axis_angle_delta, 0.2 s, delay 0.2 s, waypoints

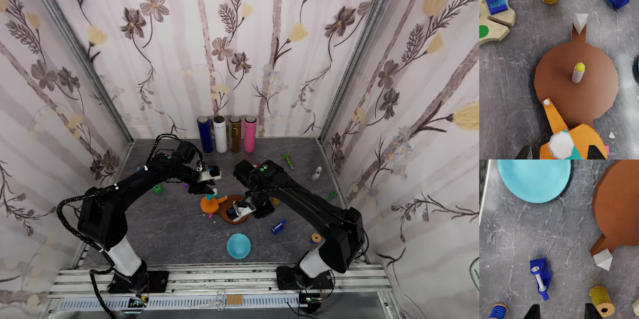R 188 -134 177, 0 0 -100, 92 39 0, 31. L 312 47 152, 0 -66 -75, -100 2 -2, 39. Camera -141 -59 877, 64 -1 -77, -2 -100 0

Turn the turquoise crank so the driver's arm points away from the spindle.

right position: 0.0 0.1 -0.1; rotation: -0.78 0.62 -0.09 0.6; gripper: 3.2
left position: -0.2 -0.7 -2.1; rotation: 0.54 0.56 0.63 2.8; gripper: 4.0
